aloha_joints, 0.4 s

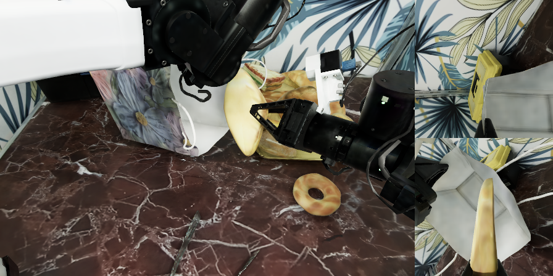R joints 33 58 29 19 -16 39, 274 -68 235, 63 75 -19, 47 -57 -67, 15. L joints -53 99 92 -39 -63 34, 374 61 308, 90 28 -33, -24 -32 -92, 2. Camera -36 11 511, 67 2 -74, 4 -100 1
[-0.929, 1.720, 1.613, -0.684, -1.104, 0.585, 0.02, 0.575, 1.019, 0.502, 0.324, -0.283, 0.687, 0.16]

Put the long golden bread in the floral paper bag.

[-0.929, 1.720, 1.613, -0.684, -1.104, 0.585, 0.00, 0.632, 1.357, 0.712, 0.310, -0.276, 0.694, 0.13]
